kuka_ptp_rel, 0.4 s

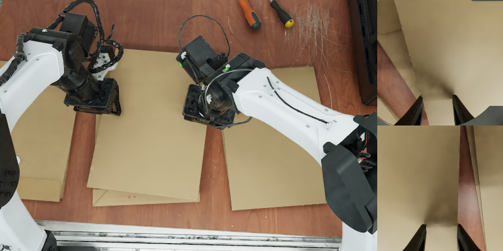R joints 43 114 88 -51 -7 53, 305 -4 81, 8 24 -97, -17 -95 -25, 40. L joints -10 108 78 -61 15 0, 321 199 71, -8 -26 -96, -16 -95 27, 41. Camera -1 -1 878, 34 3 -94, 2 -100 -2

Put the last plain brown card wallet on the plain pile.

R: PTP_REL {A1 -13.77, A2 -10.34, A3 -14.11, A4 -1.61, A5 -4.13, A6 -17.74}
R: GRIP(40.4)
L: PTP_REL {A1 -15.65, A2 2.51, A3 3.80, A4 6.80, A5 -1.46, A6 -19.73}
L: GRIP(40.0)
